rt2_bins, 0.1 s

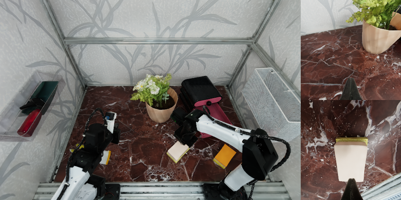R 217 -117 102, 1 4 -100, -74 -68 -3, 0. L 264 224 208, 86 -27 -43, -30 -95 1, 0. Camera -131 57 882, 64 0 -77, 0 -100 0

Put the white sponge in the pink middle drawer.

0 127 129 126 128 128 129 255 128 128 128 128 128 128 255
